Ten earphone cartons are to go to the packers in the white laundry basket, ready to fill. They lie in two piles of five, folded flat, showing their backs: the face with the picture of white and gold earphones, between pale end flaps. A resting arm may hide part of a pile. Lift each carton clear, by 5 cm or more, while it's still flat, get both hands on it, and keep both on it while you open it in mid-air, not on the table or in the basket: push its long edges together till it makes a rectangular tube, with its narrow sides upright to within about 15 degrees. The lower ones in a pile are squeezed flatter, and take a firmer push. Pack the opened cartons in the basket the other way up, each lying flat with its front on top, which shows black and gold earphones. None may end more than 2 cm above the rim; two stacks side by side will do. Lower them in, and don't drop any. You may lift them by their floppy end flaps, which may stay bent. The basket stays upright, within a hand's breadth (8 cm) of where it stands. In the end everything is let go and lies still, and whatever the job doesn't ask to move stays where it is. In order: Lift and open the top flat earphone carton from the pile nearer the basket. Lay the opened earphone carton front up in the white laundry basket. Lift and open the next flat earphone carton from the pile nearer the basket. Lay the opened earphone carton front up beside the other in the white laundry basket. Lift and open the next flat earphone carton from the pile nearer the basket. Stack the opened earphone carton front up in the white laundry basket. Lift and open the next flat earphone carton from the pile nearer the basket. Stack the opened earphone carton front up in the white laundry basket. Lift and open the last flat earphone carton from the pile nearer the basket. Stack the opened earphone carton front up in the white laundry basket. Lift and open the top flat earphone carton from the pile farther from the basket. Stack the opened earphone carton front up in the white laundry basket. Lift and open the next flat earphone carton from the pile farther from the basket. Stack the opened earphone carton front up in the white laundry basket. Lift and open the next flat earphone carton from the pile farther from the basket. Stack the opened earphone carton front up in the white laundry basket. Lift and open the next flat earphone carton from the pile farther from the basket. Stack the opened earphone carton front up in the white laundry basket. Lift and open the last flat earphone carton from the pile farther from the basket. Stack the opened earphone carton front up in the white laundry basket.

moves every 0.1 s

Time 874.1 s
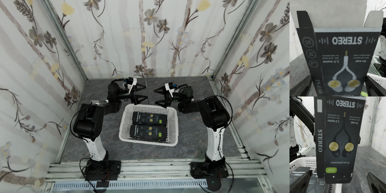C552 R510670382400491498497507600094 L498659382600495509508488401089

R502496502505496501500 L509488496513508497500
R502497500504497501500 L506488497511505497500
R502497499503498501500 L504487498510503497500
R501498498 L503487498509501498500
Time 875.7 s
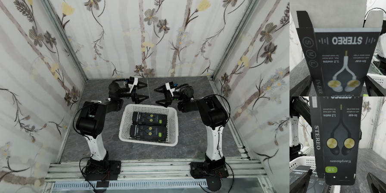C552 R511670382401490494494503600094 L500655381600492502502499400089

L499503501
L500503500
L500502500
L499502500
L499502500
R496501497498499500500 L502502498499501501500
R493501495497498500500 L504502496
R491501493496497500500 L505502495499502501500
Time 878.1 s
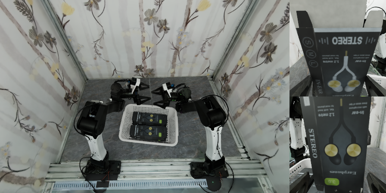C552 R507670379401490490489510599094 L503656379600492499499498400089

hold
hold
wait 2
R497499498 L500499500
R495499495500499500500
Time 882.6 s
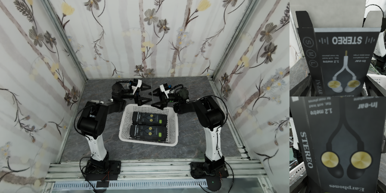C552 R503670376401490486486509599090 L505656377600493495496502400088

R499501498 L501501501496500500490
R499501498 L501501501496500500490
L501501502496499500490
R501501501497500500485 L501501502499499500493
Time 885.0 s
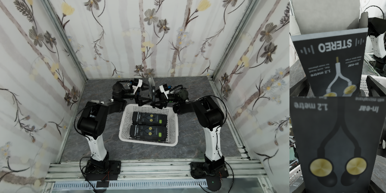C552 R502670374402490485484508598070 L506655376600492496496500400094

R499499498500503498490 L480503501497500501500
R499497496501505497490 L470507502492495503500
R500490495503507497490 L464511502487491504500
R500483494505509497490 L462513501485488505500
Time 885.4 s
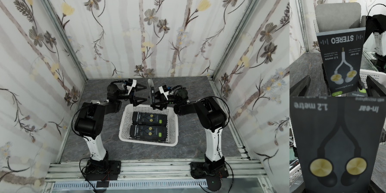C552 R503672374401494488487513598070 L496659379600495504503494400094

R499483493506510497490 L461509502487487505500
R498488493505509497490 L467509503489488504500
R498493493504509495490 L468516505488487505500
R499495494504509494490 L467522507488486505500
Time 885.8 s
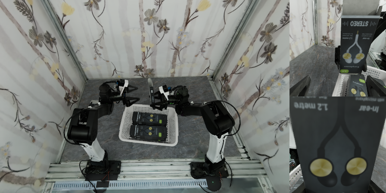C552 R502669372400498495495512599070 L484661381598500518517486403094

R499494493504508494490 L467522507488486505500
R500493492505508493490 L466522507489485505500
R500495491505507492490 L466523507489485505500
R501497491504507492490 L467523505489486505500
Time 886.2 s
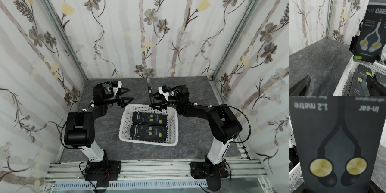C552 R502668371400504502503511599070 L472668386594507533534479408094

R502498490504506491490 L466524505489486506500
R503500490504506490490 L466525505489486507500
R503500489504505490490 L467524504489486507500
R503500489505505489490 L466524504489487508500
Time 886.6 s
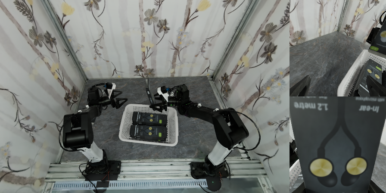C552 R503668369401513508510510599070 L460676389587517546549472417094

R503500488505504489490 L466522504489487509500
R503500489505503489490 L468518504490488508500
R503498489505503488490 L467518505490488509500
R504496490506503487490 L466521504489488510500
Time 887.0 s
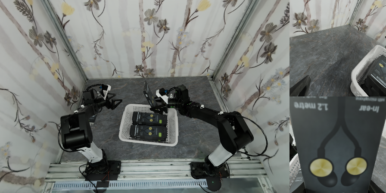C552 R504672367404525512515511598070 L449682391578529555562470428094

R503492491507502489490 L469520504489490509500
R504492491507501488490 L467524503487490510500
R505495490506500486490 L466527502484489510500
R504495491506500487490 L471524500486491509500
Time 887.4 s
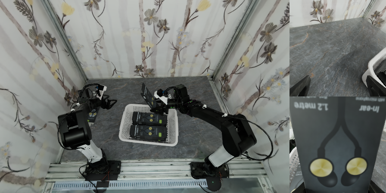C552 R505673366408537514518508598070 L437689393568543560573470439094

R505496489506499485490 L469524499484491510500
R506498488505499483490 L468526498483491511500
R506495489505499486490 L473521498485492509500
R507497489505498484490 L471522496483492510500
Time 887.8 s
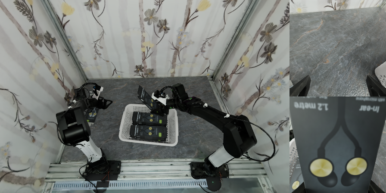C552 R506675364415551514520506598070 L427695394557557559581472449094

R508500488504498482490 L469524494481491511500
R506496490504497486490 L476518495485493508500
R506500490503497485490 L474519492483492509500
R508507490501497482490 L473521491480492510500
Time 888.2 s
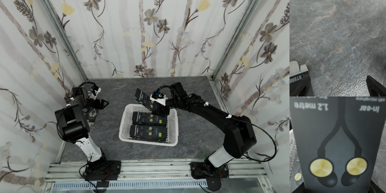C552 R507676362424563515521502598070 L418701394546570554588474459094

R507510490500496479490 L468522492478492512500
R507513490499495478490 L466523490477491513500
R510516489498495477490 L470522485476492513500
R512517489497495476490 L472521483476492512500
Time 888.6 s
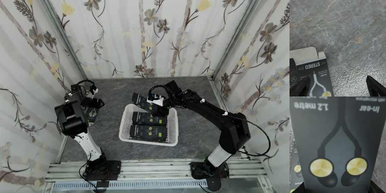C552 R508680361438577511519501598070 L408706395531585543593481470094

R512516489497495476490 L476518483477492511500
R511515490497495476490 L478516482477493511500
R512514489497495477490 L481515482478493510500
R512513490497495478490 L483513483479493509500
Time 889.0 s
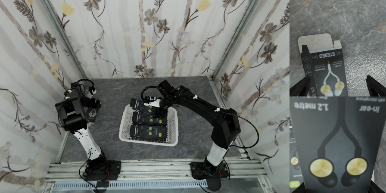C552 R509685360456589507517501598070 L400711393518594528597488478094

R512511491497495480490 L485512482481493508500
R512509492497495482490 L488511482481493507500
R510505492498495487490 L494507485486494505500
R509504492498495489490 L496506486486494504500
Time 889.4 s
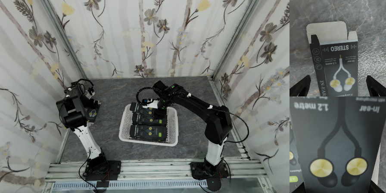C552 R511688360470595503516502599070 L394714391509598517598493483094

R508503492499495490490 L498505487487494504500
R505501494499495492490 L500504489489495503500
R505502494499495492490 L500505489489495503500
R505501495499495492490 L500506488488494503500
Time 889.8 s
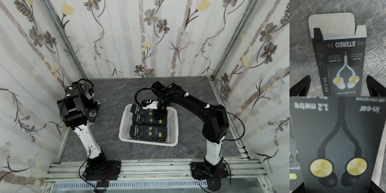C552 R513690360477597502516501599070 L392715390505599510599497485094

R504500495499495493490 L501505490490495503500
R505501495500495493490 L502505490490495503500
R505501495500495492490 L503506490490494503500
R505500495500495494490 L504504491491495502500
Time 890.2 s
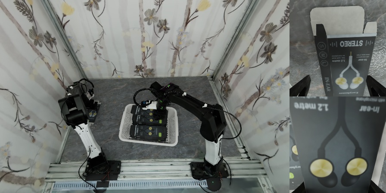C552 R513691360483598502515500599070 L391717389501600504599500487094

R503498495500495496490 L505503492493495501500
R503497494499496497490 L505500492494496500500
R502497495499496498490 L505499493495496500500
R501497495499496498490 L506499493496497500500
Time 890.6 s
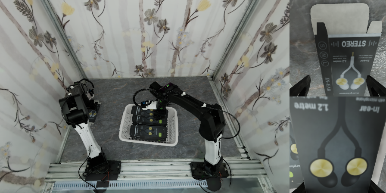C552 R514691360485599502515500599070 L391717389500600502599501488094

R501498495499496499490 L506500493496497499500
R501499496500497499490 L506501494496498499500
R500500498 L504500495497498499500
R500500499 L502500497
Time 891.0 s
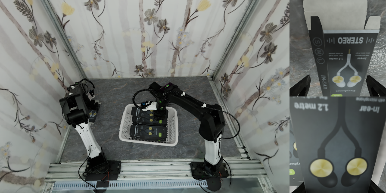C552 R514691359486599501511500599070 L392718387500600499600500491094

hold
hold
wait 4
R501503500 L503502501
R501507499 L506503500
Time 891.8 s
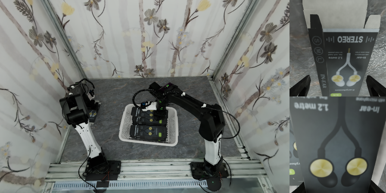C552 R514691359486599501511500599070 L393717387500600498600499491094

R501511499 L505503500
R500510500 L504503499
R498508502 L502503498
R498506502 L501503498
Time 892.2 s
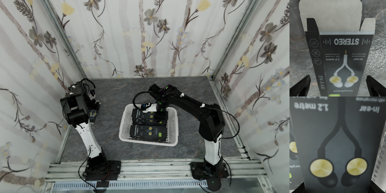C552 R514695358487599500511501599070 L394717387500600498600500491094

R498507502 L501503497
R499508501 L501503497
R499505501 L501502498
R499502501
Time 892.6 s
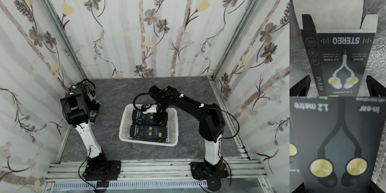C552 R515697358487599500511501599070 L394719387501600498600499491094

R498499502
R499499501
hold
hold
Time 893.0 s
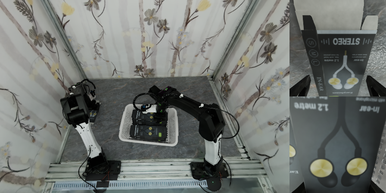C552 R514698358487599501511501599070 L394719387500600498600499491094

R500498500
R499497501
R500497500
R500497500
R500497500
R500497500
R500498500
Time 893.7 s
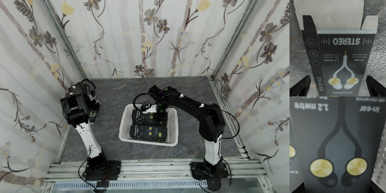C552 R514697359486599501511500599070 L394719387500600498600499491094

hold
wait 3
L500499500
L500500500501501501500
L500503499
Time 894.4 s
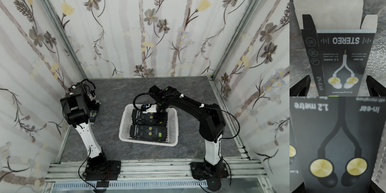C552 R514697359486599501511500599070 L394719386500600498600499491094

L499506500
L498508502
L498506503
L498504503
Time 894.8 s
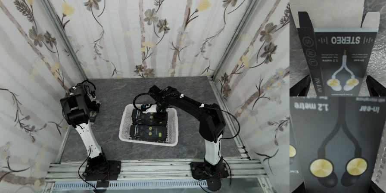C552 R514697359486599501511500599070 L394720386500600499600500491094

L498503503
L499503502
L499503502
L499503502
L499503501
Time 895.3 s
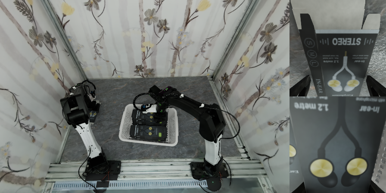C552 R514697359486599501511500599070 L394720387500600499600500491094

L499503501
L500503500
L500503500
L500503500
L500503500
L500503500
L500503500
L500503500
L500502500
hold
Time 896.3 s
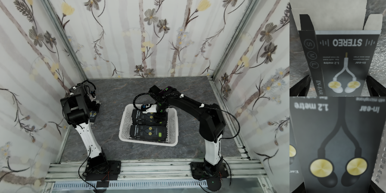C552 R514697359486599501511500599070 L394720387499600499600500491094

hold
hold
hold
R500500500500500500514 L500499500500500500493
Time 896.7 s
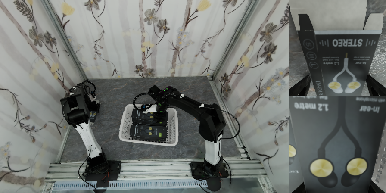C552 R514697359486599501511500599071 L394721387500600499600500491093

R500500500500500500510 L500499500500500500493
R500500500500500500507
hold
hold
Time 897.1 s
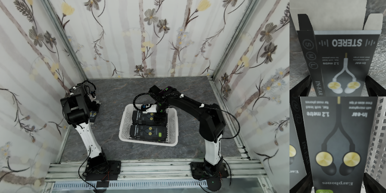C552 R514697359486599501511500599080 L394721387499600499600500491089

hold
R500491500
R500483500
R499474501501500503500 L500491500
R500470500501500506500 L501482500501500499500
R501474500502501511500 L504470503507503497500
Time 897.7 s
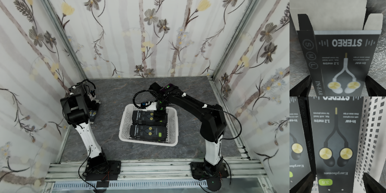C552 R513690359483598504511498599080 L393719387499600499600500490089

R499477501503501516500 L508462504512505495500
R498483503503501517514 L515453507517507493500
R496490507503501517514 L520446509520508493500
R493495509503501516509 L521451508519508493500
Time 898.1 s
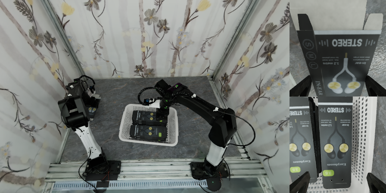C552 R514683359469595508514496599094 L397706390504599513599498484089

R492497510503500516500 L524456508518508493500
R492496511503501517500 L527459508518508492500
R491493512504501518500 L529460509518509493500
R491493512504501518500 L533458510519510492500
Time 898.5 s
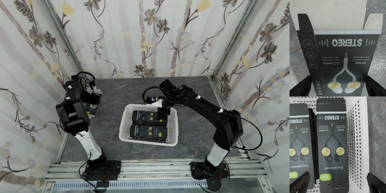C552 R514683361457590511516496599094 L403695392511596526597496476089

R490492513504501519500 L535456511520510492500
R490493513504501518500 L534459510519509491500
R490493514503501519500 L536460509519510490500
R490492514503501520500 L537460508520510490500
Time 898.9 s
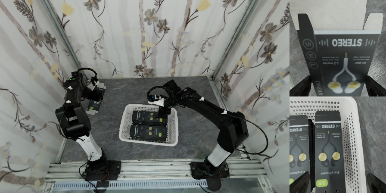C552 R512682363445582514518495598094 L412685394520590539594493468089

R491492513503502519500 L536463507519510490500
R491491514503502519500 L539462506520510489500
R490490514503501520500 L541461507520511488500
R491490514503501519500 L538464506519510489500
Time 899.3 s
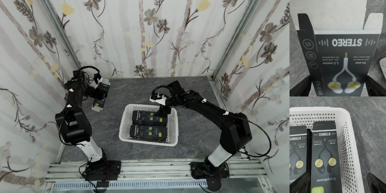C552 R511681366434573517521497598094 L423677395531582548590491458089

R492491514503501520500 L540464505519510488500
R492490514503500521500 L542464504520510486500
R492489513503500519500 L538466503518509487500
R492487514504500520500 L540465503519510486500
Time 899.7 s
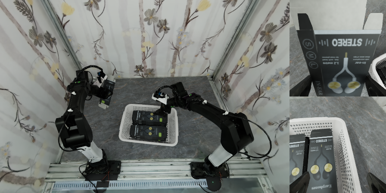C552 R510680369424562519524499597094 L434670395543572555585488448089

R492487515504499521500 L542464502519511485500
R494489513503499519500 L538468501517511486500
R495488514503499520500 L541466499518512485500
R494489514503498520500 L543466499519512484500
